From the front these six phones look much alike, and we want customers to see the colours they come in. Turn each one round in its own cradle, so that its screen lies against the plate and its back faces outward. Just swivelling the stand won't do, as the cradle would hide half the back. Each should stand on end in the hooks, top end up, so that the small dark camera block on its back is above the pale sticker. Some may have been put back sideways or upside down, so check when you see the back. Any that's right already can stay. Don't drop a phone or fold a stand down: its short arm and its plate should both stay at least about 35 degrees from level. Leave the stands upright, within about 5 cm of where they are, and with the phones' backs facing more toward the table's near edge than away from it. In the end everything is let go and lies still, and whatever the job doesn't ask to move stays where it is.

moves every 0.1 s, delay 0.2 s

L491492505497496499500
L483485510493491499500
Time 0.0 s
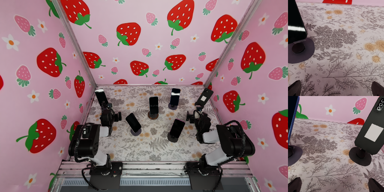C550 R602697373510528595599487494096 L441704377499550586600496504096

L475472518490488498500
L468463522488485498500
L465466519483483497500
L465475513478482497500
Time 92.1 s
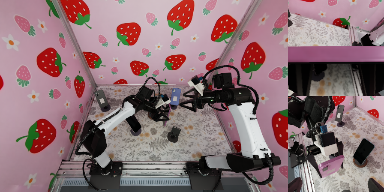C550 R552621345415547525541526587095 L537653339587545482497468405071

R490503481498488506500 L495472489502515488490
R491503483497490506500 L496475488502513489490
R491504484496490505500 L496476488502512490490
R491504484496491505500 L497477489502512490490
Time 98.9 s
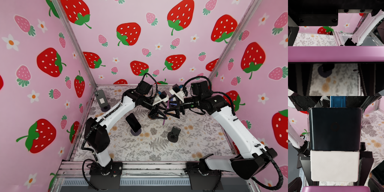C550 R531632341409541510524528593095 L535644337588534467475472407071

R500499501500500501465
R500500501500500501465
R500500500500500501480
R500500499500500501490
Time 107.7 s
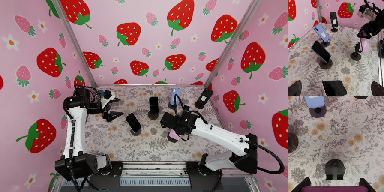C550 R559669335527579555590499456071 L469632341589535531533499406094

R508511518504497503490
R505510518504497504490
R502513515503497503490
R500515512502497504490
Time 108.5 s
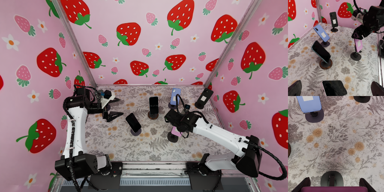C550 R564676342528577557590499457071 L469632341589535531533499406094

R497509500500499504490
R496509500501500505490
R496510498501500505490
R496512497501500505490
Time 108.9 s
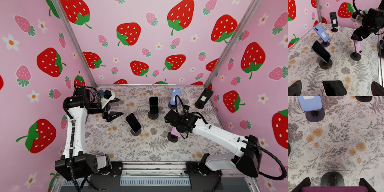C550 R564678342527577557591499458071 L469632341589535531533499406094

R496508497501500504490
R496503498501501503490
R495501499501501503490
R496501499501501503490
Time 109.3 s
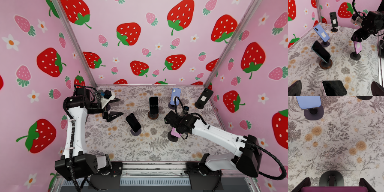C550 R564681342528577557591499458071 L469632341589535531533499406094

R496501500501500503490
R496501500
R497501500
R497501500
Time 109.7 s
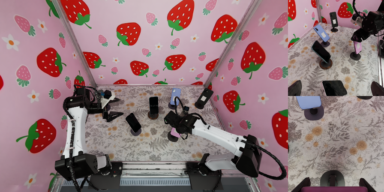C550 R564681342527577557590499457071 L469632341589535531533499406094

R497501500
R498501499
R499501499
R500501498
R500501498
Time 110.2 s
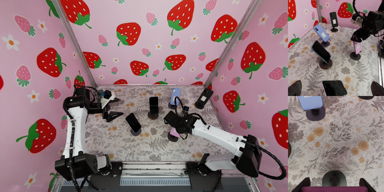C550 R563681342526577558590501457071 L469632341589535531533499406094

hold
hold
hold
hold
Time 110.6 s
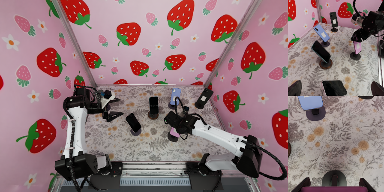C550 R563681342526577558590501457071 L469632341589535531533499406094

R499501499499500500526
R499501499499500500526
R500501499499500500518
hold
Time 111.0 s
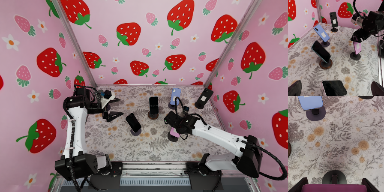C550 R563681342526577558590502457095 L469632341589535531533499406094

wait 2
R500496498
R500490496
R499486495500500499500
R497483495
R498483493
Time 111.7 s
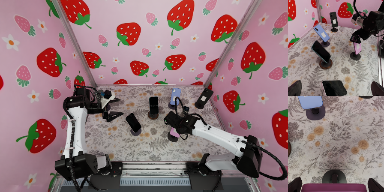C550 R563679341526577558590502457095 L469632341589535531533499406094

R499483491
R499481489
R498478488
R492477494500498498500
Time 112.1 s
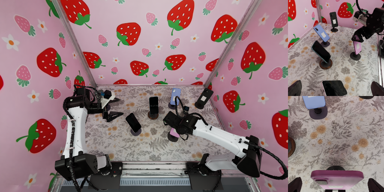C550 R561675339524578558591502459095 L469632341589535531533499406094

R487477500499495497500
R480480513499492498500
R475485522499489498500
R474490524499488499500
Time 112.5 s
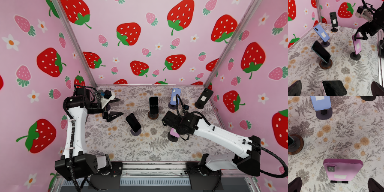C550 R556668338521578559592505462095 L469632341589535531533499406094

R471493530499486499500
R469494535499484500500
R467496537499483500500
R465500538500482500500
